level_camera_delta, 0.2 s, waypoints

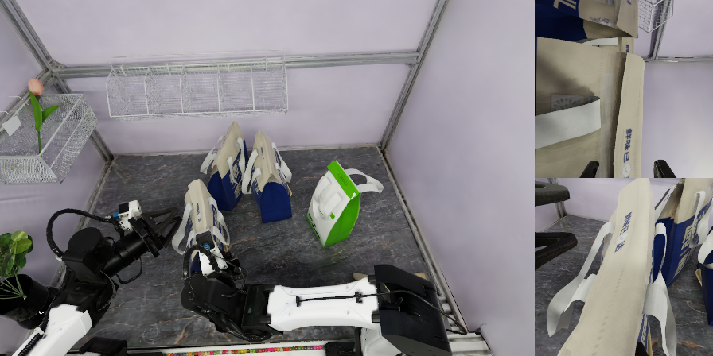R -148 612 294, -37 29 88, 92 0 39, 11. L -235 570 357, 69 5 73, 5 -100 3, 37. Camera 824, -1 77 64, 100 2 0

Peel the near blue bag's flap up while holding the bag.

R500500500500500500497 L500500500500500500499
